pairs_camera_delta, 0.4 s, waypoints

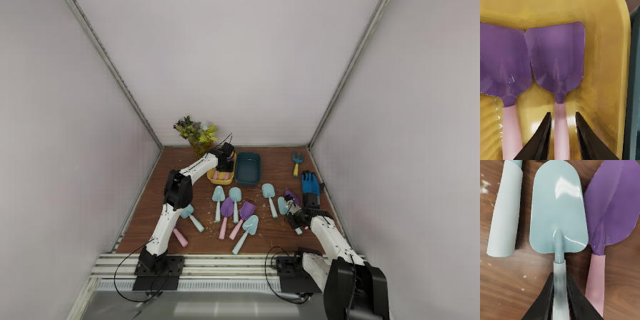R 270 306 752, -8 40 91, 93 -29 21, 20. L -78 64 942, 13 34 93, 99 2 -15, 35. Camera 800, -2 -64 -77

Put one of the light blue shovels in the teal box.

R: position x=-14 y=-71 z=-66 rotation rx=-0.2 ry=+1.3 rz=+3.4 grip=-20 | L: position x=-6 y=-36 z=-68 rotation rx=-0.4 ry=-0.8 rz=+0.5 grip=+1
